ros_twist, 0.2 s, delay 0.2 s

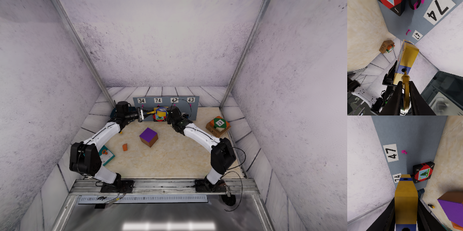R 424 -40 275, 87 24 -44, -47 8 -88, 30. L 405 99 300, 43 -87 -23, 68 14 72, 12. Camera -142 -67 893, 66 0 -75, 0 -100 0

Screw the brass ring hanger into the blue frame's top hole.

right_twist: {linear: {x: 0.000, y: 0.000, z: 0.000}, angular: {x: 0.00, y: 0.00, z: 0.00}}
right_gripper: {position: 0.000}
left_twist: {linear: {x: 0.005, y: -0.009, z: 0.001}, angular: {x: 0.02, y: 0.04, z: 0.00}}
left_gripper: {position: 0.000}
